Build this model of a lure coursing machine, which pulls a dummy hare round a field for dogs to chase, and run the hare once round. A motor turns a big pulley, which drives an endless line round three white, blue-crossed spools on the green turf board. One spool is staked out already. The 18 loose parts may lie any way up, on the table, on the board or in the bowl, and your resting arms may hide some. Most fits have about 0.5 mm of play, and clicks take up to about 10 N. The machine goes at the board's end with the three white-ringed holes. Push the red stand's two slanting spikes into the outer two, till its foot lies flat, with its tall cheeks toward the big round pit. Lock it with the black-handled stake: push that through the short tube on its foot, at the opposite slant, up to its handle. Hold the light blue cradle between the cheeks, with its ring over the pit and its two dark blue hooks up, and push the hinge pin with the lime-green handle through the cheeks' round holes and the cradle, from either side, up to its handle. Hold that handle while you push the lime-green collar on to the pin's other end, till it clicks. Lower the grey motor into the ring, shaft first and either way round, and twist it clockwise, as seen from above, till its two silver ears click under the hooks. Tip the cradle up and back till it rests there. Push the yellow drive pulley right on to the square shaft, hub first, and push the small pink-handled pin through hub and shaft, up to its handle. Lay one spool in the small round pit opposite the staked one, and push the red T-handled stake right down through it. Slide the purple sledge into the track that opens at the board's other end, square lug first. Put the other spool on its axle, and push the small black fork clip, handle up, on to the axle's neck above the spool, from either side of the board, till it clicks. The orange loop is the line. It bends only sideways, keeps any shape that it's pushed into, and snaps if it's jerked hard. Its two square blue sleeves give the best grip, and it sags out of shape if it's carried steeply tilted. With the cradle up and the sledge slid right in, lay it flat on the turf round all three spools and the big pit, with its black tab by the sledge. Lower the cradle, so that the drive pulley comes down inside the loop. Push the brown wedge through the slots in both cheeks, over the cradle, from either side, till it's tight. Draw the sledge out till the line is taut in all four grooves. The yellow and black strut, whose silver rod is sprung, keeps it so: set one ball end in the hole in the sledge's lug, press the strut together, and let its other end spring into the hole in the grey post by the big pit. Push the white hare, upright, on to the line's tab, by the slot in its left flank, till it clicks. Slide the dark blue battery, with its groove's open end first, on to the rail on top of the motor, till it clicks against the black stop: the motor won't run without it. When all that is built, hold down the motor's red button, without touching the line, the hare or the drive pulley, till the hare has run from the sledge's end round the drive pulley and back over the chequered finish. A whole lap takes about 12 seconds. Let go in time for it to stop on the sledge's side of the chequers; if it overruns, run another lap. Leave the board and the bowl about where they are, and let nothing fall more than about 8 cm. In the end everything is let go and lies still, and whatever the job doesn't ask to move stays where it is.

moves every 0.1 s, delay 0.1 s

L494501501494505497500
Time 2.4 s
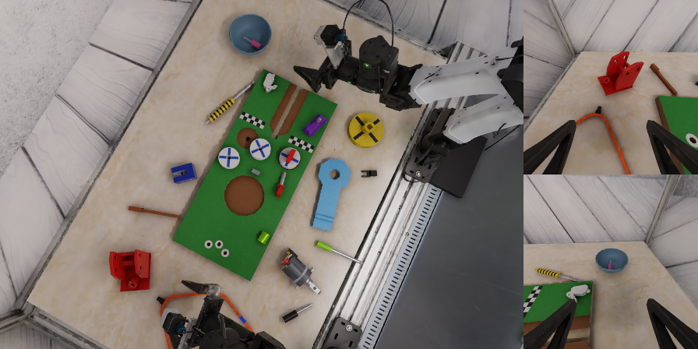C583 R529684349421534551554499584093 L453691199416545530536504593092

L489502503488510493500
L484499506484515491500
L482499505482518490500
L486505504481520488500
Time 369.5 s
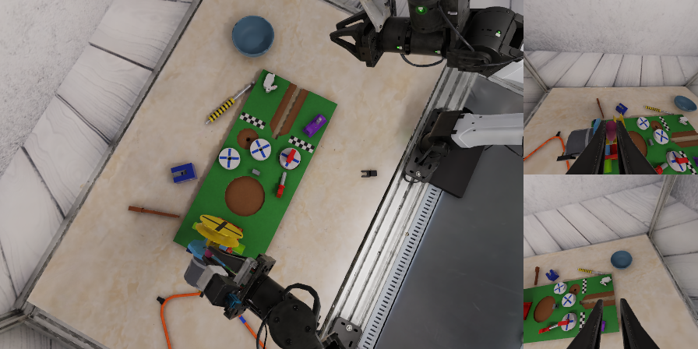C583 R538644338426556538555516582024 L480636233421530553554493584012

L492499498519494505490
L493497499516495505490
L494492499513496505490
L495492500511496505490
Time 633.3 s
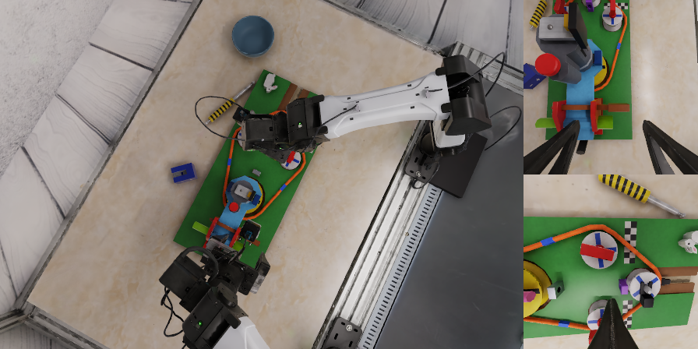C583 R509695296482597517546494588000 L493681232523587544589499455082

L501514505
L502517504
L502517502497499499500
L502517501497499499500
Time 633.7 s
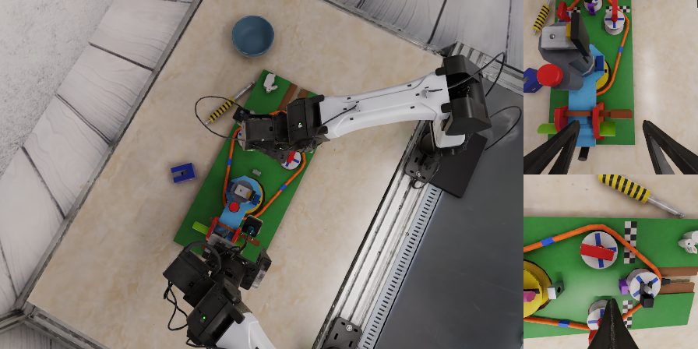C583 R509695296482597517546494588000 L494682234522586545589501455082

L502518501496499499500
L503519501496499499500
L503519501496499499500
L502517499496499499500
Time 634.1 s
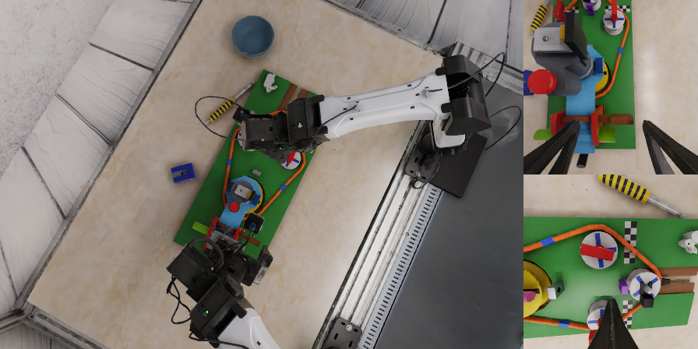C583 R509695296482597517546494588000 L495683236522587545589501455082

L500515498496498499500
L499514497497498499500
L500513497497499499500
L500513497497499499500
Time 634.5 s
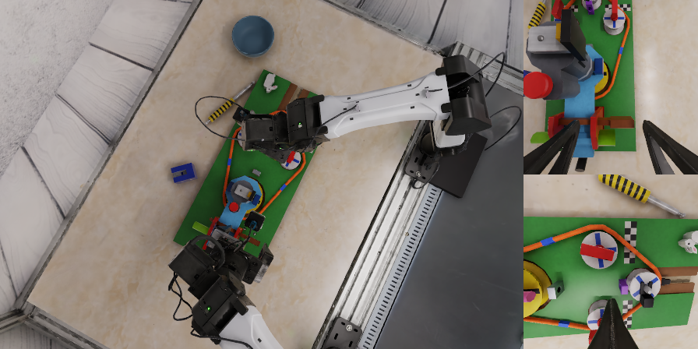C583 R509695296482597517546494588000 L495684236522587545589501455082

L500513497497499499500
L500511497497499499500
L500507498
L500502499
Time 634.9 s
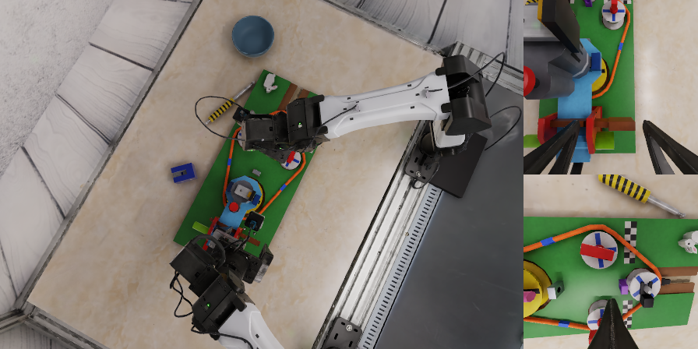C583 R509695296482597517546494588000 L495687236523588543590498456082

hold
L500500500500500500495
L500500500500500500495
L501500500500500500494
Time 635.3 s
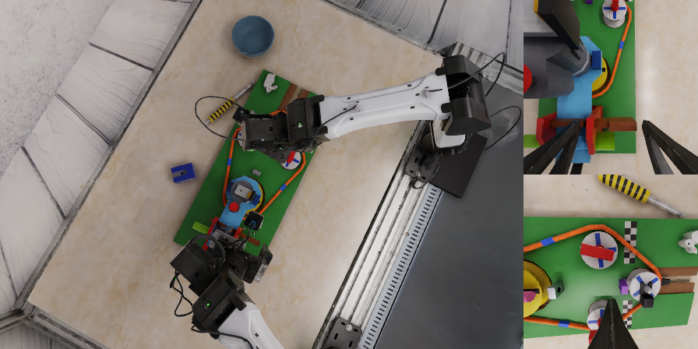C583 R509695296482597517546494588000 L495687236522588543590499456079

L501500499500500500494
L501500499500500500494
L501499499500500500494
L501499499500500499494
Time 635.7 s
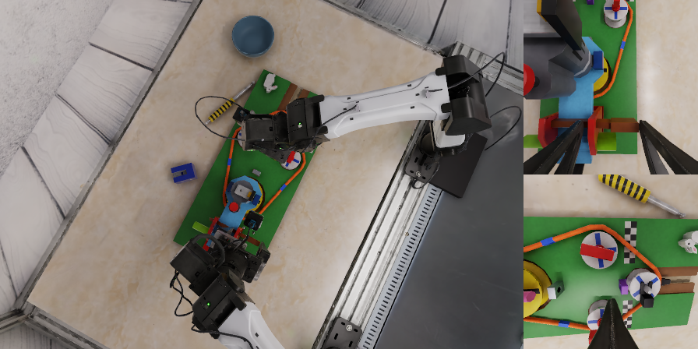C583 R509695296482597517546494588000 L494688236522588543590500456071

L501499499
hold
hold
hold
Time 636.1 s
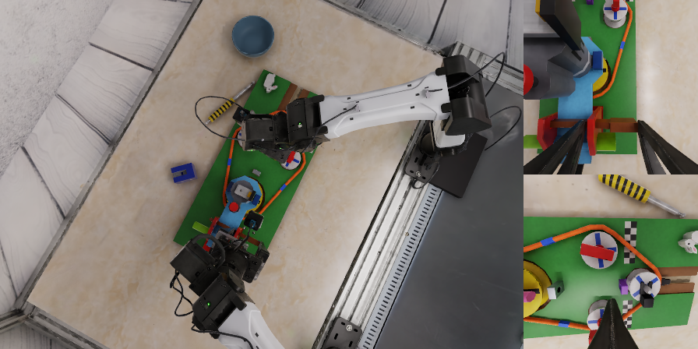C583 R509695296482597517546494588000 L494688236522588543590499456067

hold
L501499499500500500495
L501499499500500500495
L500499499500500500494
L499499500500500500494
L499499500500500501494
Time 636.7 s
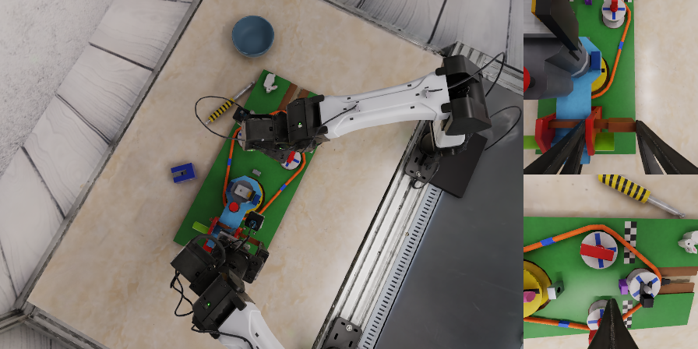C583 R509695296482597517546494588000 L495687236523588543590499456062

L500499501500500501495
L499499500500500500495
L499499500500500500507
hold
hold
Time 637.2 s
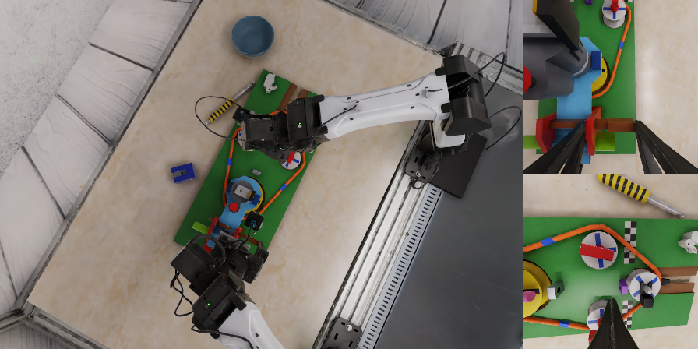C583 R509695296482597517546494588000 L495687236522588543590499456061

hold
hold
hold
L500499500500500500505
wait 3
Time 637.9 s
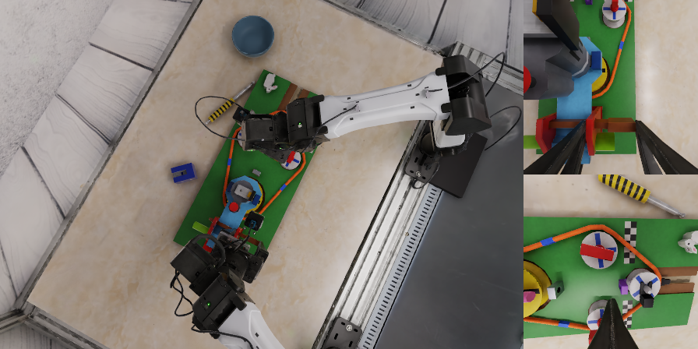C583 R509695296482597517546494588000 L495687236522588543590499456061

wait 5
L500499500500500500520
L500499500500500500520
L499500501500500501513
L498501502
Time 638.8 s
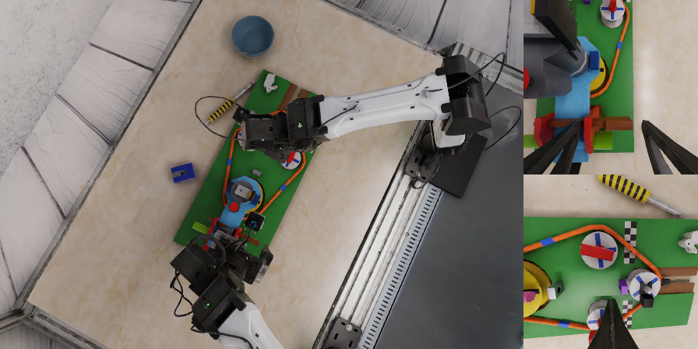C583 R509695296482597517546494588000 L495687235523588542590497456079

L497501503
L497501502
L497501502
L498501502
hold
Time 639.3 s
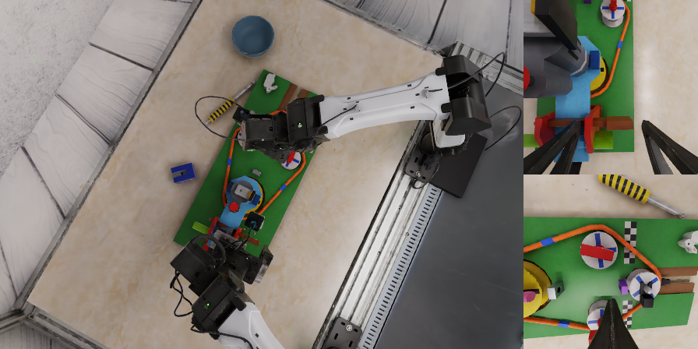C583 R509695296481597517546494588000 L495687235523588542590498456079

hold
hold
hold
L501501499
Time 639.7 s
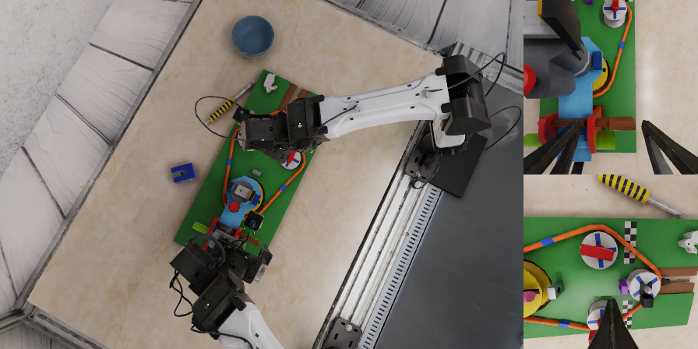C583 R509695296481597517546494588000 L495687236522588542590499456079

L501501499
L502501499
L501501499
L501501499
L502501499
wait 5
R499512500500499501500 L498489493499497500500
R497523501500499502500 L495477486498494501500
R500530501 L492466477498489504500
R505533502501500498500 L488455473500485508500
R505525501 L486458475501485509500
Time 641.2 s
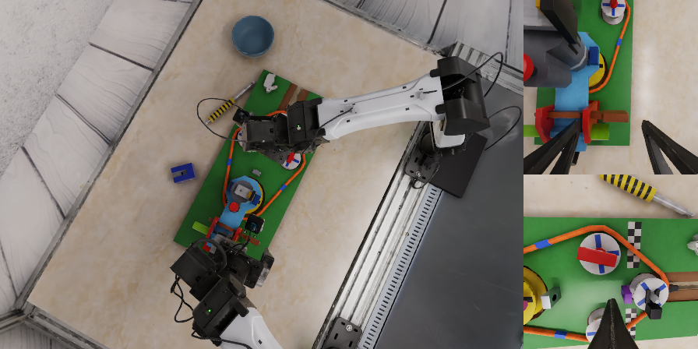C583 R508700296480597517546495588000 L495684232520589541592498460080

R503515501 L488466472500483509500
R503509500 L490476470499480508500
R504506500 L492481465498477508500
R506507500 L491482464499476509500
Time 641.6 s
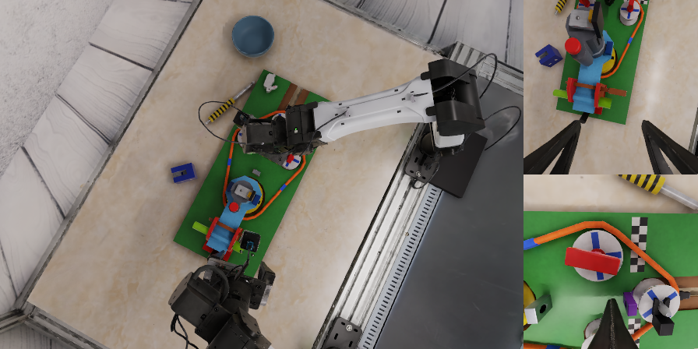C583 R508703296479596517546494588000 L493673224505590543597507476080

R507507500 L488481466501475510500
R507507500 L486483467502475510500
R506506500 L486483468502475511500
R504503500 L486483470502476511500
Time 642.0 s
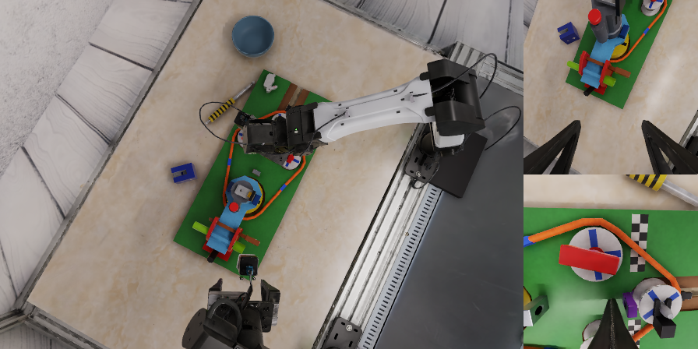C583 R509704296480596517546494588000 L493669213488590542599514498080

R502502500 L487486479502482509500
L487487482503483508500
L487489483503485507500
L488490483503486507500
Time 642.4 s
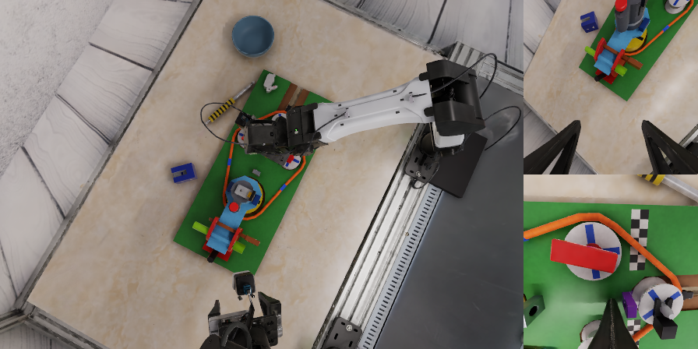C583 R509705297481597517546493588000 L492666206475588540597521515080

L488488485503487507500
L490490491502491506500
L490491492502492506500
L491492491502492506500
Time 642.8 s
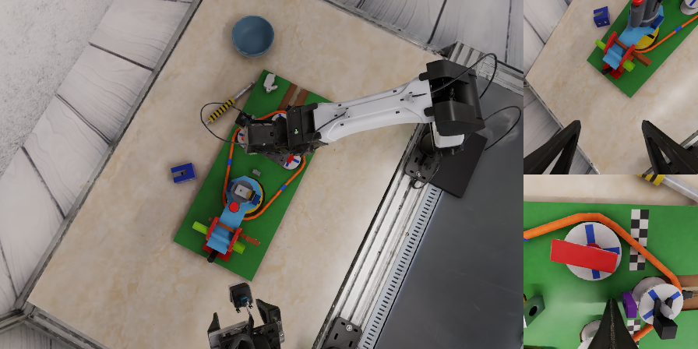C583 R509705297481597517546493588000 L491664203469587538594523524080

L491490490503492507500
L491489489503492507500
L490489491503492507500
L490491494502494506500
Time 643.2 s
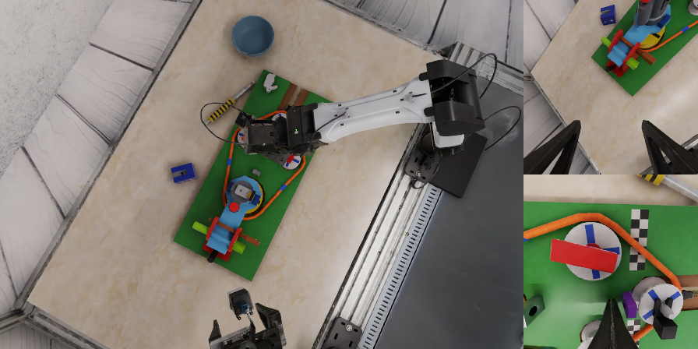C583 R509705297481597517546493588000 L491663200464586537592526530080

L491493496502496505500
L491493497502497504500
L491493498502497504500
L492493498502498504500
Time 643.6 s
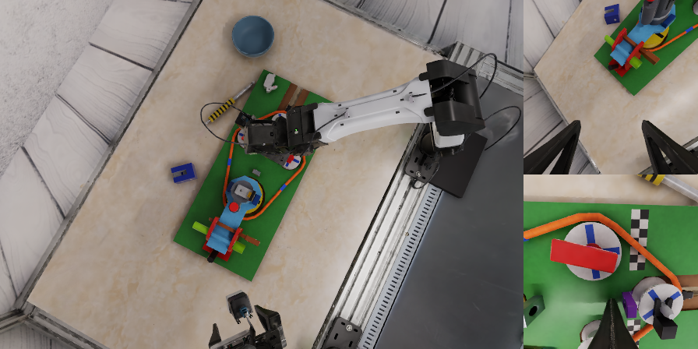C583 R509705297481597517546493588000 L491663199462585537591526532080

L492493499502498504500
L493493499501498504500
L495495500501499503500
L497496500
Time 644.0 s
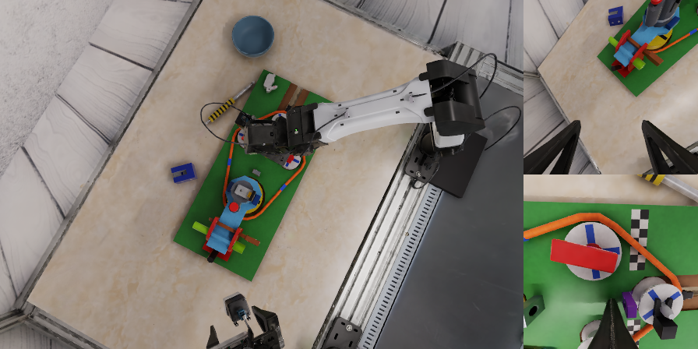C583 R509705297481597517546493588000 L489662199460584537590528534080

L498497500
L499498500
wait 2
R501500504
R503500507
R505500511
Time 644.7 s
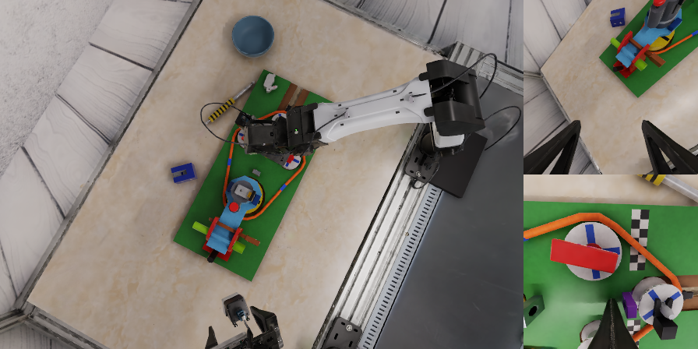C583 R510705297481597517546493589000 L489661199459583537589529534080

R506498514
R505495514
R507494515
R509495517
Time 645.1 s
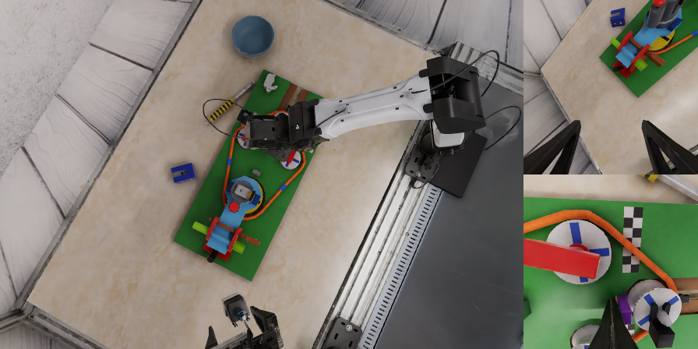C583 R511706299481597517546493589000 L489661199459583537589529534080

R509495517
R510494517
R509491516
R510491517
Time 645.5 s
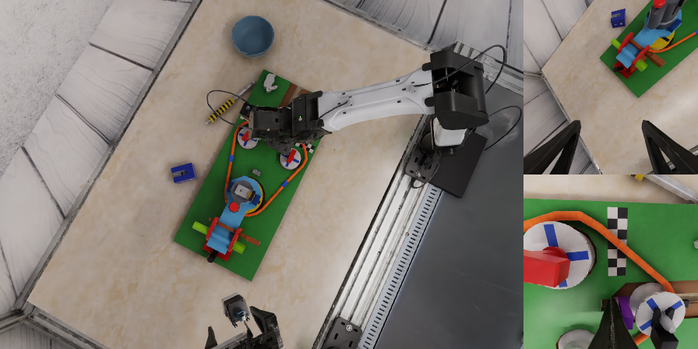C583 R512707303481597517546494589000 L488661199459583537589529535080

R509490516
R508488514
R507488512
R506488511
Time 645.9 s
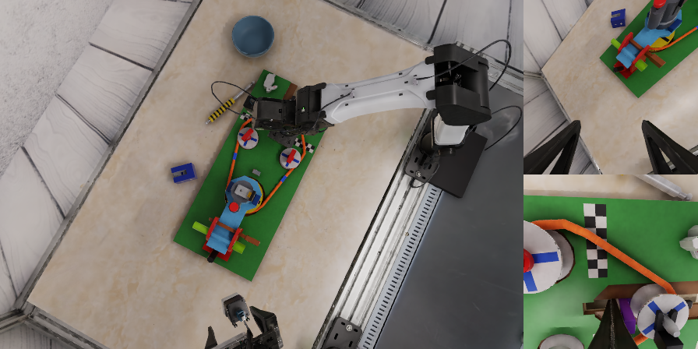C583 R514708308482597517546493588000 L488661199459583537589529535080

R506488510
R507488510
R508488511
R506488510
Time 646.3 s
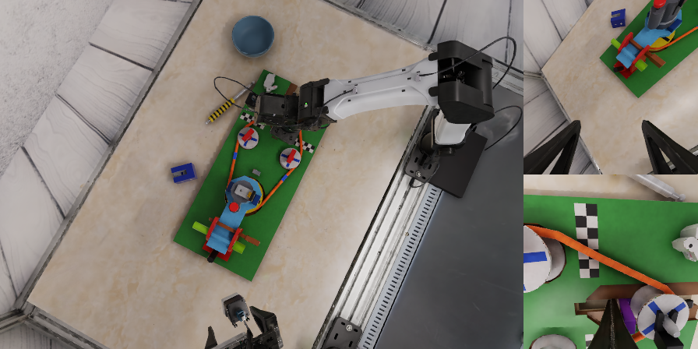C583 R515708310481597517545493589000 L488661199459583537589529535080

R505488509
R505488508
R505488508
R505488508
